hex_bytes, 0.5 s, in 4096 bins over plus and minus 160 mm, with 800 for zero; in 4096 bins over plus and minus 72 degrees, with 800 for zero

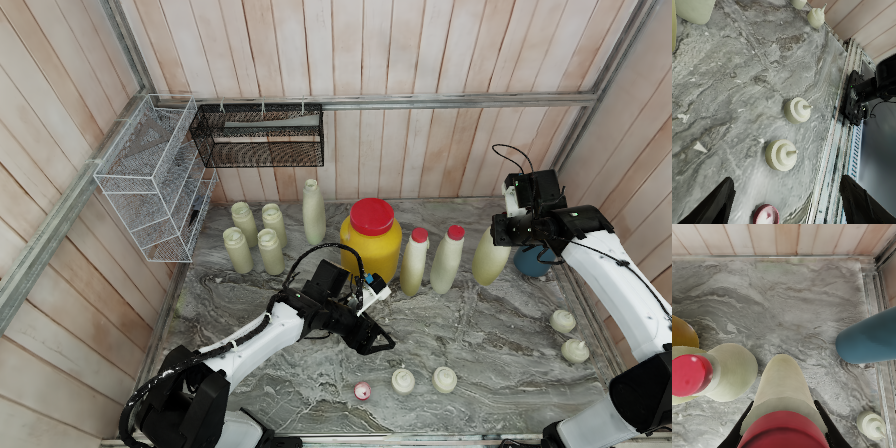R 355 649 535, 2 79 61, 100 -1 -1, 39. L 73 764 347, 79 61 -4, 37 -52 -77, 77. Camera 911, -2 75 66, 100 3 0

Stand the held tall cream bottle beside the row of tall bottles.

61B7D3AB27F781C83FFFF5FA8978AEA4B5E6861668
